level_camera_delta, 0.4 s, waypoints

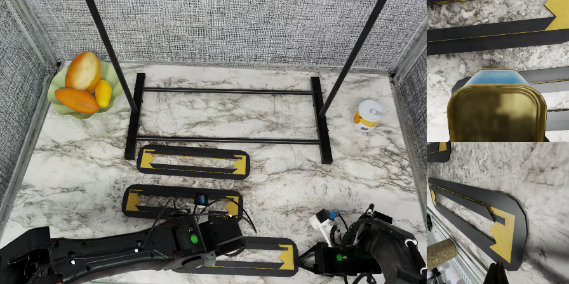R 211 858 162, -71 70 8, 71 71 -1, 0. L -42 824 194, -1 96 27, 99 5 -15, 54. Camera 893, 0 87 50, 100 0 0

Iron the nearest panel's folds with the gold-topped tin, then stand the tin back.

R506476496499497499576 L449490507499497496489
